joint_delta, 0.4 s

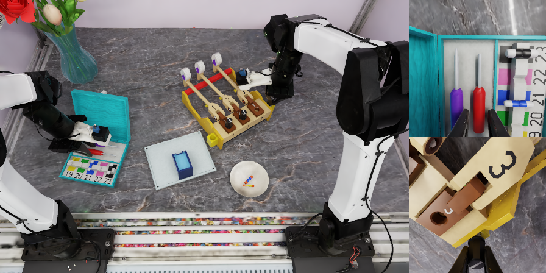R joints 14 115 92 -65 0 -69, 381 -212 75, 2 0 -100, 99 -15 2, 16. L joints 12 96 53 -54 18 115, 245 303 30, -6 -33 -94, -98 20 -1, 21. Camera -120 2 709, 51 -2 -86, -1 -100 1

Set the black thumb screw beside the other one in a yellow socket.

R500508501501499500493 L500506494508500494499
